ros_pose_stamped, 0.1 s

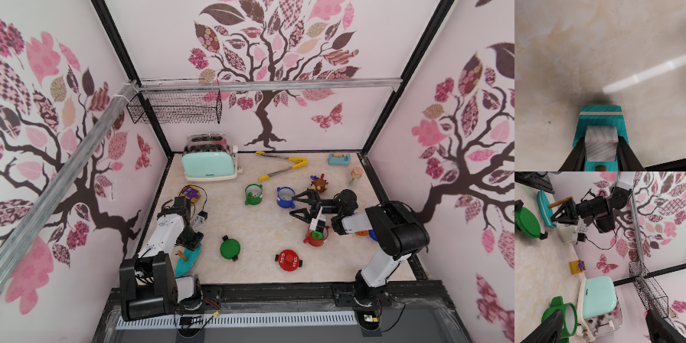R 267 -75 190, 0 100 5, 27 -5 96, 76. L 178 328 54, 0 0 -100, -41 -91 0, 26. Camera -139 68 879, 65 0 -76, -2 -100 -1
right_pose: {position: {x: 0.2667, y: -0.0749, z: 0.1903}, orientation: {x: -0.097, y: -0.684, z: -0.717, w: 0.098}}
right_gripper: {position: 0.0764}
left_pose: {position: {x: 0.1784, y: 0.3279, z: 0.0538}, orientation: {x: -0.977, y: 0.212, z: 0.000, w: 0.000}}
left_gripper: {position: 0.0258}

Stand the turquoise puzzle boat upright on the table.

right_gripper: {position: 0.0770}
left_pose: {position: {x: 0.1683, y: 0.3279, z: 0.0454}, orientation: {x: -0.976, y: 0.217, z: 0.021, w: -0.004}}
left_gripper: {position: 0.0000}
